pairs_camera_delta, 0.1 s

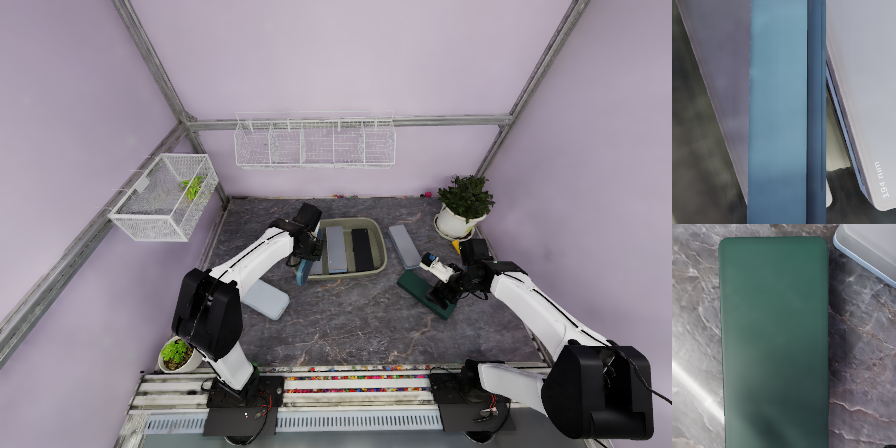R 324 207 750, -25 38 89, 71 -55 44, 89. L -84 99 792, 11 32 94, 97 17 -17, 18. Camera 795, -1 -63 -77

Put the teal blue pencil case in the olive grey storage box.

R: position x=-7 y=-2 z=-6 rotation rx=+0.7 ry=-3.1 rz=+0.0 grip=+1 | L: position x=-9 y=-35 z=+18 rotation rx=+2.4 ry=-7.6 rz=-7.8 grip=-18
